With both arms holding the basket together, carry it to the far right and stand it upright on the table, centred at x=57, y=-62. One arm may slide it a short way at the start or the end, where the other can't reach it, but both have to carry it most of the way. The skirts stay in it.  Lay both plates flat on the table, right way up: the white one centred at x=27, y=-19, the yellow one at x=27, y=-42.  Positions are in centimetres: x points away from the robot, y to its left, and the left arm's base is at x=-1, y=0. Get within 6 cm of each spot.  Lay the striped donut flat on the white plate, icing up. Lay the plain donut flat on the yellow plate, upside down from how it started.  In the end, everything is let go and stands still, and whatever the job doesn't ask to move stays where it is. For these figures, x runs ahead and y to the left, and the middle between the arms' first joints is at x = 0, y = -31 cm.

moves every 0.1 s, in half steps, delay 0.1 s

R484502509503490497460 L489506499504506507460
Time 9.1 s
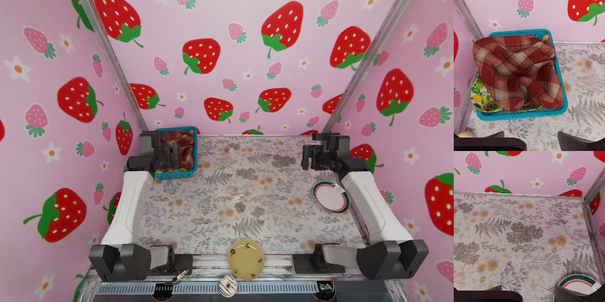C551 R592670367496566575600500505074 L438667365496567574600502503074

R468502519509480495460 L478514497509512516460
R447508526512468492471 L465528490511518526471
R436520523509460489493 L460550481507524534493
R429536521506456485507 L458558482504528539508
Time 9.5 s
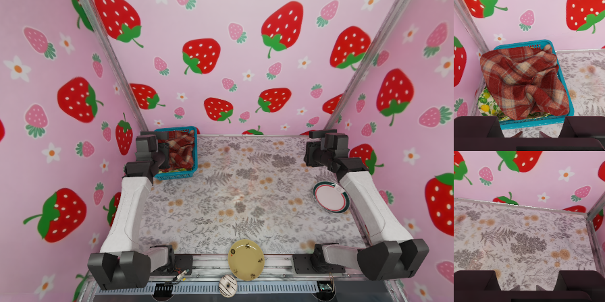C551 R588666372491558581599496514027 L434665366494558581599510500027

R425546522505454484500 L458562480505530540500
R423554523505452484500 L458560480506530542500
R421562524505452482500 L460560480506530544500
R421564522504452480500 L465560482506530544500
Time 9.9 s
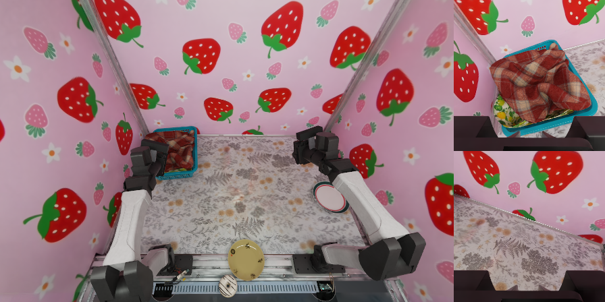C551 R576665377476549584593487534029 L426670365493548587595530491030

R421562522506452479500 L467560482506530544500
R422562519508452479500 L468562481504530545500
R422562519508452479500 L470562480505530547500
R420564518508452479500 L473562482505530547500
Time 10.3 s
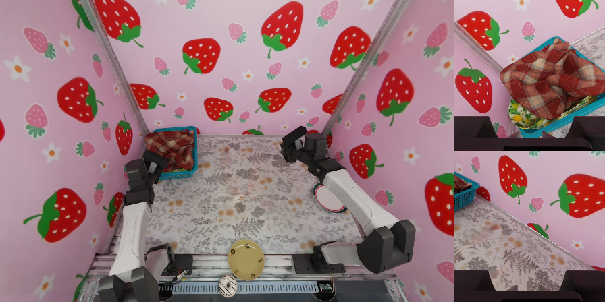C551 R564666383461541582581474552029 L418675363493537592584553485030

R418564519510454478500 L475562483505528547500
R419566516512454479500 L477562482505528547500
R418570514512454479500 L481564481504526545500
R420572514511454477500 L485564480504526545500
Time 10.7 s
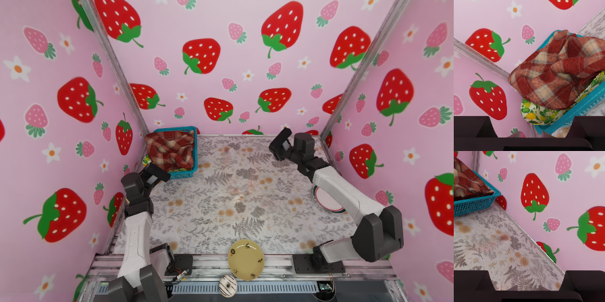C551 R552668389446534577566459563029 L411679362494527596566573484030

R420572512513454477500 L487562479504526545500
R418568512516454478500 L489562478504526545500
R416562513518454479500 L493562477502524546500
R415560511521454480500 L498570480500524544500
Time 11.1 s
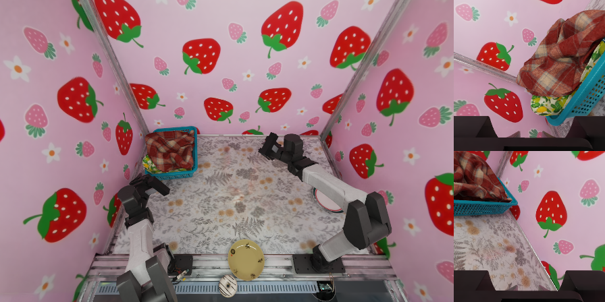C551 R540672394433529569547445569029 L405682359496516599544589487030

R416554513523454482500 L499574479498522545500
R414544514526456483500 L499574479497522543500
R414538514529456484500 L504572480497520541500
R411536512529456486500 L510570491495520535500
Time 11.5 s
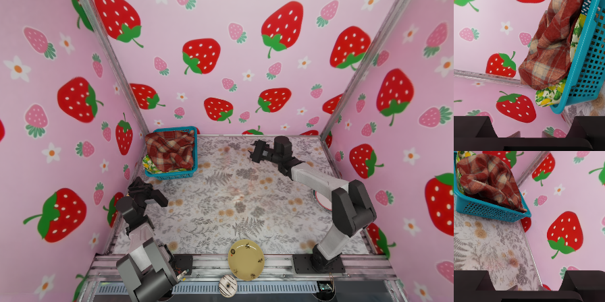C551 R528677397422526557528432568029 L401686357500508600518598492030

R413538512529456486500 L513568500494518532500
R413544510530456488500 L516566522492512520500
R415544509532456487500 L517566539488508508500
R413546505532458489500 L516556529487504500500
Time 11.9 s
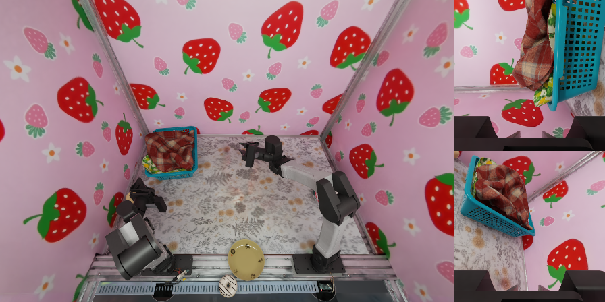C551 R515679401413520545512420558029 L401691360506507600500600493030

R413546505535458491500 L505532515492500501500
R415548503535458491500 L497512505
R414550501535460491500 L499512504
R415552498535460493500 L501514502
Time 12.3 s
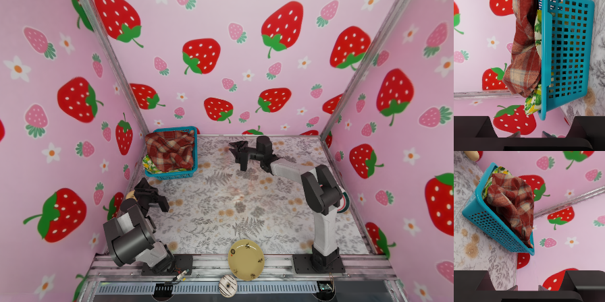C551 R503682405406515531499409542029 L402695362508510599499600490030

R413552497536460494500 L501514502
R412554495537460496500 L501512502
R411558493537462498500 L501508502
R417558490533468498500 L500506500
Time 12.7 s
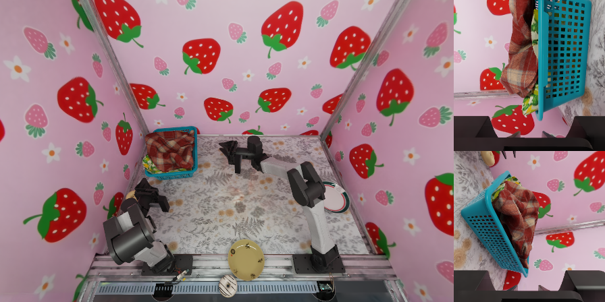C551 R490685407402511517493403521029 L402696362507511599499599489030

R426558486525472498500
R439552486520478498500
R460544488511484496500
R467544490505490496500
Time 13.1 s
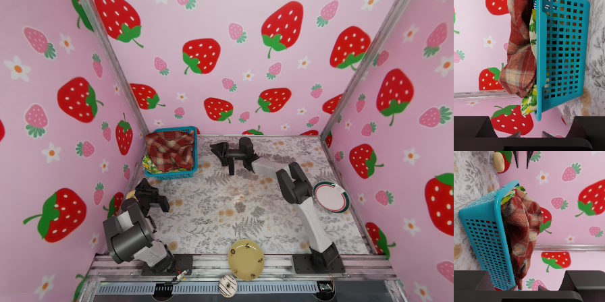C551 R479689407401508506492400505029 L402696363507512599499599488030

R468546494499494496500
R467552494496494495500
R468560492492496494500
R472560492492496494500
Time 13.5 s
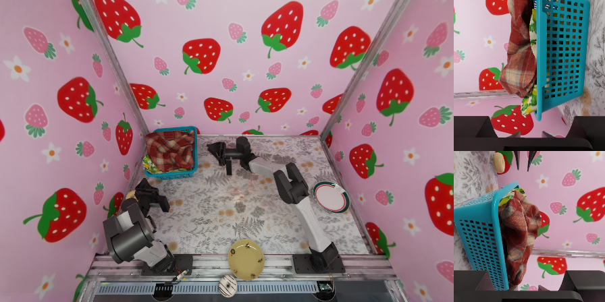C551 R475688407400507504493400500029 L402696363507512599499599488030

R475558495492498494500
R476556497492498494500
R478556497492500494500
R482556497492500494500
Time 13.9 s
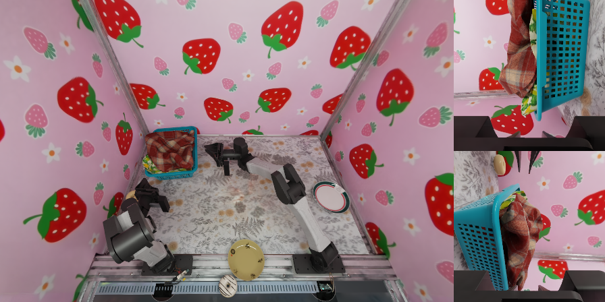C551 R472689406400507502493400499029 L402696363507512599499599488030

R487556498492500494500
R491554499492500494500
R493554498492500494500
R493552498492500494500
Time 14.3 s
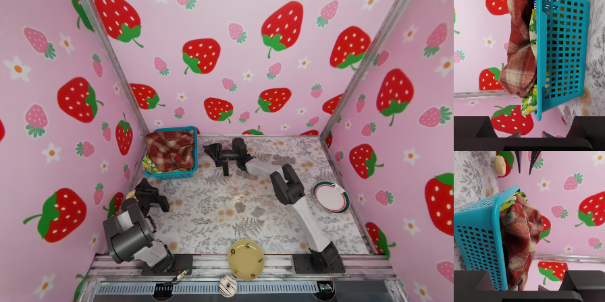C551 R471689406400507501493400499029 L402696363507512599499599488030

R493552498492500494500
R495546497492500494500
R495530497494500496500
R497510499
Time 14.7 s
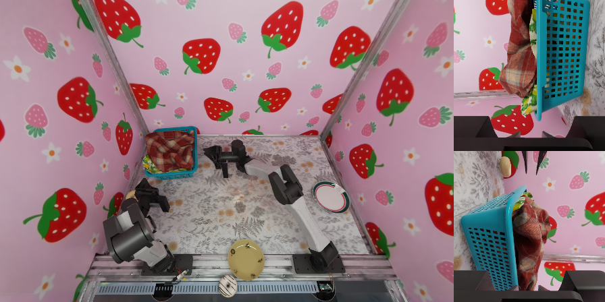C551 R470694406400509501491400502029 L402696363507512599499599488030

hold
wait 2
R490508501501500502500 L503506509
R478518503501502504500 L505514522496500499500
R467530502500502506500 L508522531493500498500
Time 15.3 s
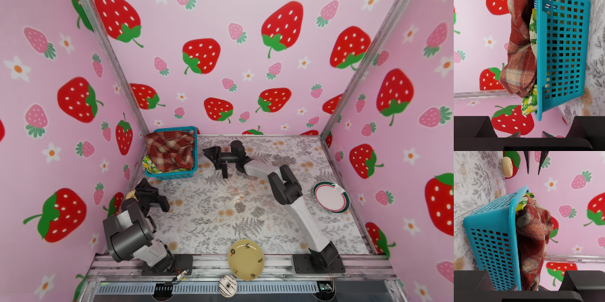C551 R469696406400509501491400502029 L403697363507512599499599488030

R462542500497502505500 L506516536
R475534500495502504500 L500510525
R490518501494502502500 L497500516
R500498506 L497494509
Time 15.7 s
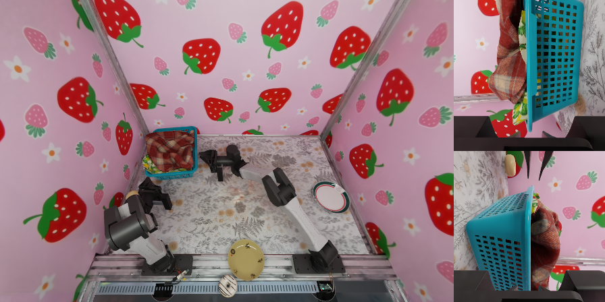C551 R464702405400507501493400501029 L404701367508515599500599485030

R504488507 L499492509
R492490507 L502494520
R481496506 L502496531
R474498504 L500498534
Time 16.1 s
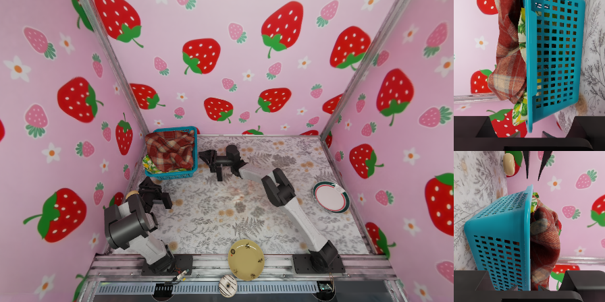C551 R463702406400507502493400502029 L404701368508515599500599485030

R472508499 L499500530
R475516495 L499500523
R480516496 L501498521
R489512499 L500498513
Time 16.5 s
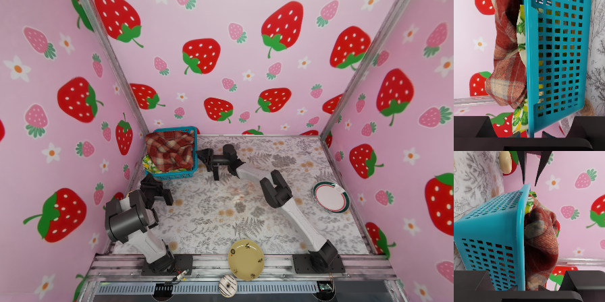C551 R459700406400506502494400501029 L404701373508515599499599485030

R494508502 L501498508
R498508501 L499498504
R498508501 L500498506
R498508501497500499471 L502498506499500498470
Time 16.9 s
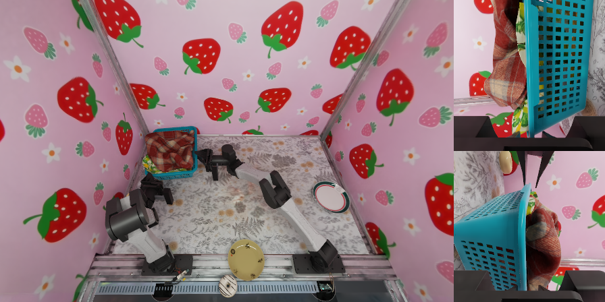C551 R458701406400506502494400501029 L404701373507515599498599485030

R498508501497500499471 L502498506499500498470
R499498498500500500485 L501498504499500498485
R499496498501500502495
R499496498498500501495 L503498501
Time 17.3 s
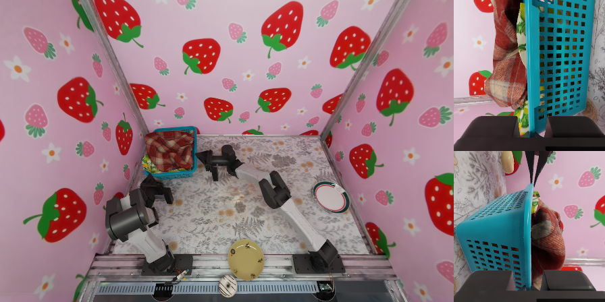C551 R458702407400507503493400502005 L403701374507515599499599485004

L503498501
R503496489498502501497 L504496499499506498497
R506494481498506501497 L503494497499508498497
R513498464497512499497 L502494493500516500497
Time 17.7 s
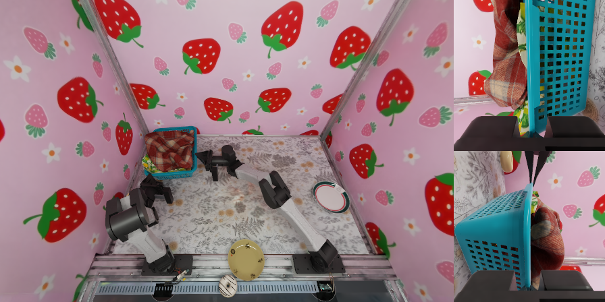C551 R458702407400506503494400502004 L403701374507515599499599485004

R519498449495518497498 L503494489502524499496
R520498439495520497498 L504494486503528501496
R519500437494522496498 L503494484503530501496
R519500437494522496498 L504494486503530503496
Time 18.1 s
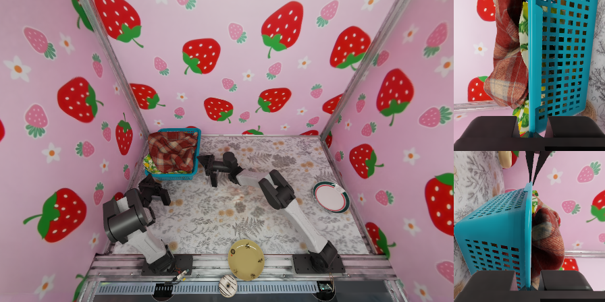C551 R461702400401505515495400501003 L403701374516516597499599484004

R519500437495522497498 L506494487503530503496
R518500446497520497498 L509494489503528503496
R516500453495518497498 L510494491503526503496
R512498467497510497498 L510494492505520503496
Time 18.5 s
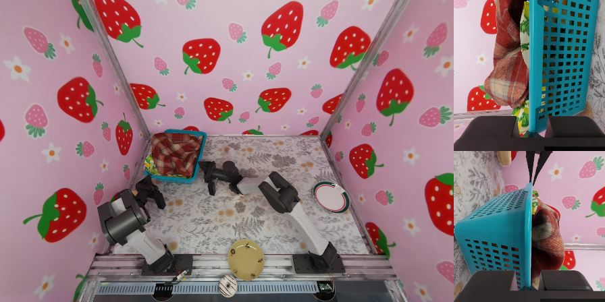C551 R464702392404505527495400502003 L403701373528516595498599484004

R508498479497504497498 L510494492505514503496
R506498485497500497536 L511494494505510503496
R506498485497500497536 L511494494505510503496
R506496485497498497528 L509494495505510503496
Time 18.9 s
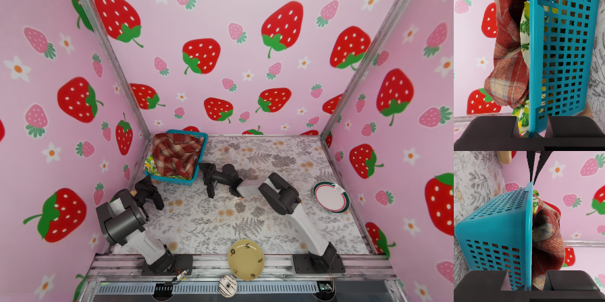C551 R464703390405506530495400503021 L403701373531516594498599484004

R505490490499500498507 L509494495503508503496
R505480496 L507494496503506503496
R504472499 L504496499
R503474501 L502496499
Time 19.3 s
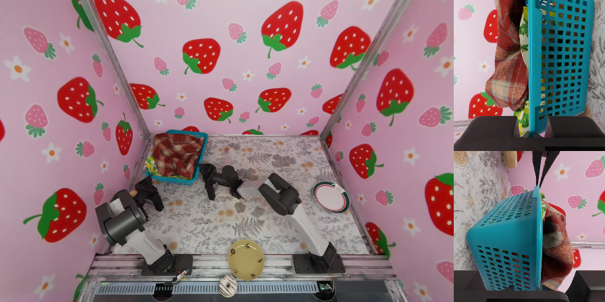C551 R465704388405508530493400505039 L404701372534515593497599485004

R503488501
R513502496
R524510490
R540504493
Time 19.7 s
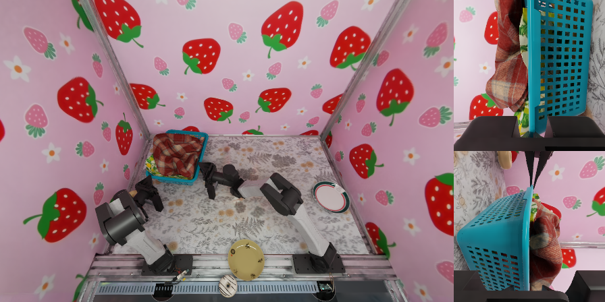C551 R466702387405508530493400504039 L405701372535515593496599486004

R549492501
R546486525
R547486554
R550490574502500499491
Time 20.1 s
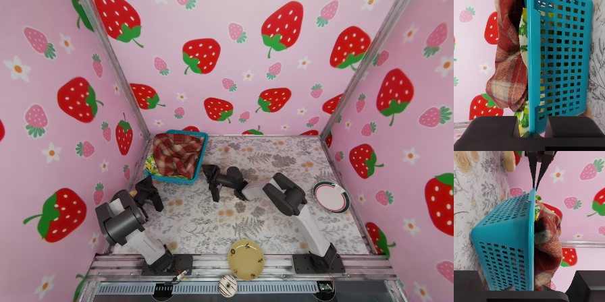C551 R470702385405508529493400505039 L405701372535515593496599486004

R545490578502498499491
R536480579504496501500
R529480577506494500500
R517496553504494501500
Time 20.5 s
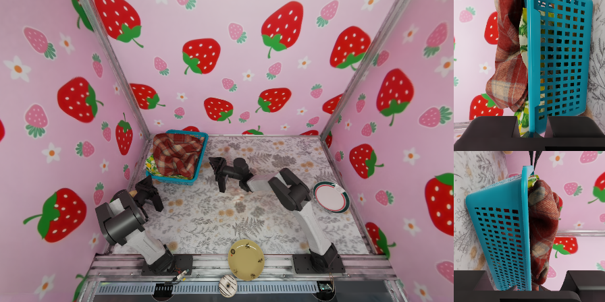C551 R479700398406509531492401507031 L405701372535515593496599486004

R516510549504496499500
R513524546
R514530550501496496500
R517536545
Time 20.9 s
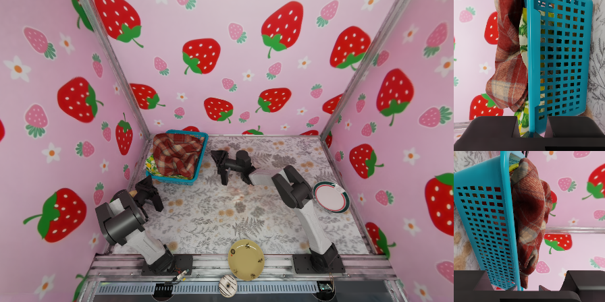C551 R481695404405508530493400505031 L405701372535515593496599486004

R512540542
R504540539
R499538536
R501536535
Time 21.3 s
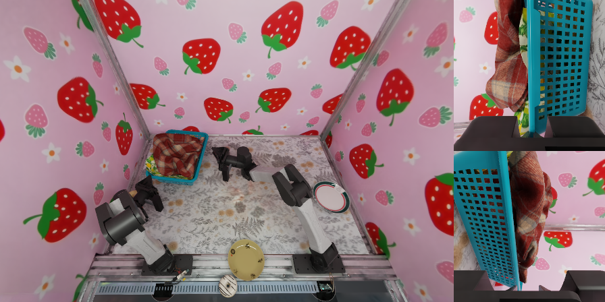C551 R482695409405508530493400504031 L405701372535515593496599486004

R506536536
R506538538
R506540538
R508542531
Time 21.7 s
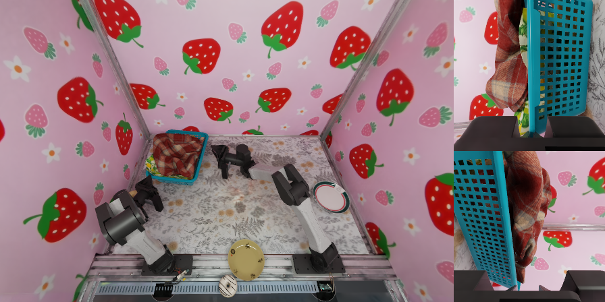C551 R481694412405508530493400504031 L405701372535515593496599486004

R508542525
R507542521
R509542520
R508544518
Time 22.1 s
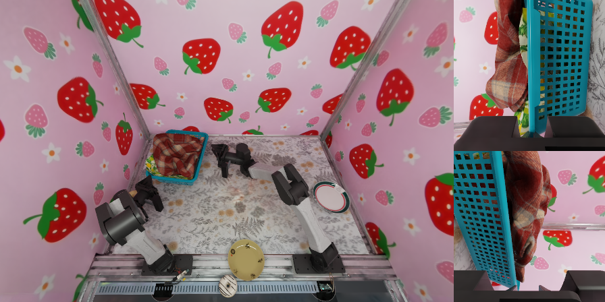C551 R481693413405508530493400504031 L405701372535515593496599486004

R509544520
R509540516
R505526509
R501506502
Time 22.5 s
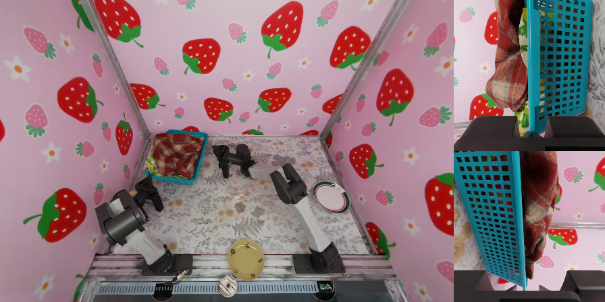C551 R482699415405510530491400505031 L405701372535515593496599486004

R496494499
R496492499
R497496499
hold
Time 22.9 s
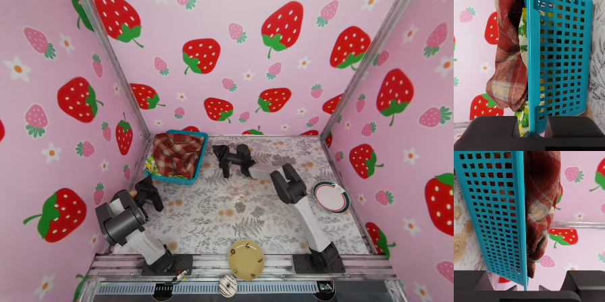C551 R482699415405509530492400504031 L405701372535515593496599486004

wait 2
R490502508
R482504516498498501500
R474506523499496503500
R470512525
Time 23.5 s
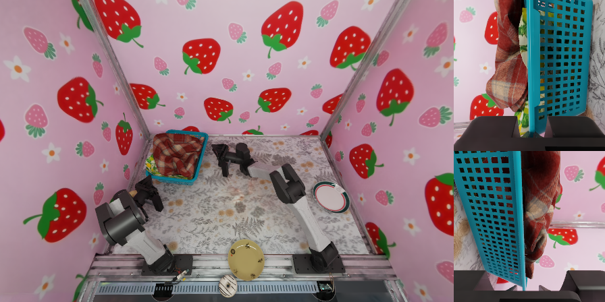C551 R480698418405509529492400504031 L405701372535515593496599486004

R468518525499494503500
R466518524499494504500
R477514512497494503500
R486510502
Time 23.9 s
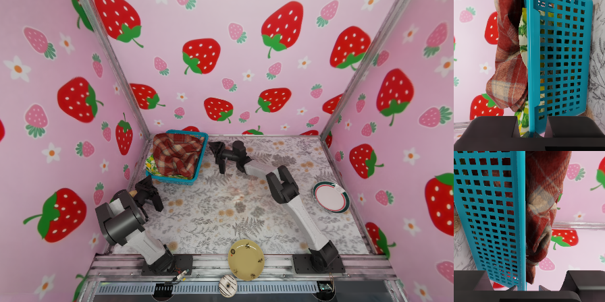C551 R476700423404507527493400502031 L405701372535515593496599486004

R492504496
R492500496
R483504499
R472506503
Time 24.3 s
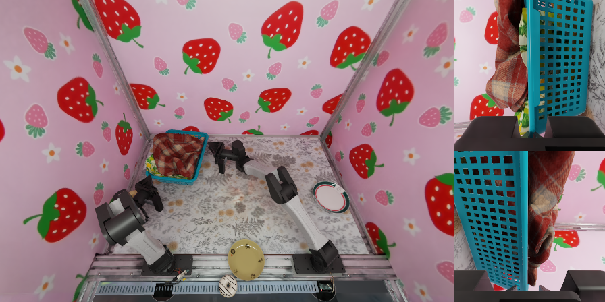C551 R475700423404507526493400502031 L405701372535515593496599486004

R470508506
R472510503
R472510499
R472508497
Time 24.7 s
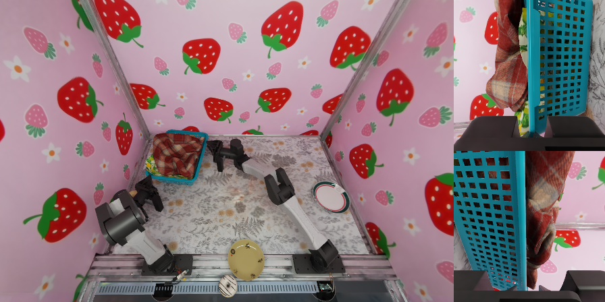C551 R472700425404507526494400503031 L405701372535515593496599486004

R478506497
R486506496
R491506497
R492508496
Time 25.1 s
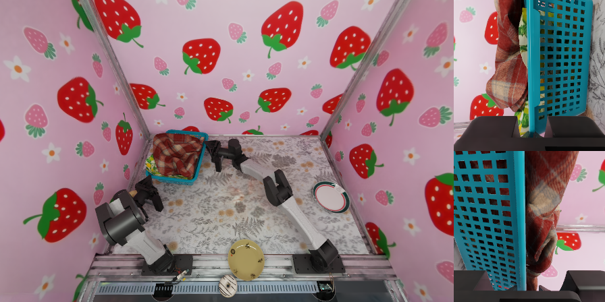C551 R470700425403507525494400503031 L405701372535515593496599486004

R492508496498504501470
R492508496498504501470
R494508496498502501486
R494498496
